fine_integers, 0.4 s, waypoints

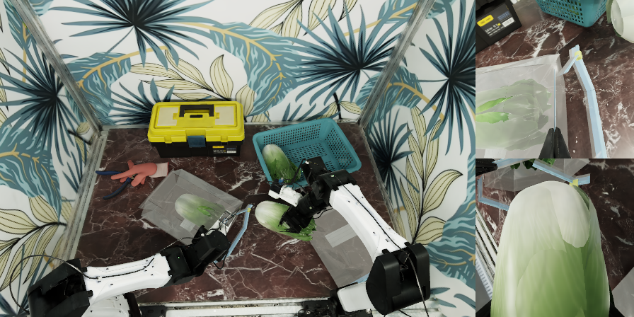R 237 -159 157, -6 50 -87, 77 -53 -36, 73. L 229 38 117, 72 -33 -61, -55 -81 -20, 1. Camera -97 2 996, 56 -2 -83, -3 -100 1
23690,-15944,15701,-23767,-11425,-2301,7300,22878,3849,11688,25953,-9323,13445,122

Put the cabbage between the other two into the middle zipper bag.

18712,-12975,12726,-22330,-13051,-1527,6746,22868,3876,11659,25976,-9321,13434,0
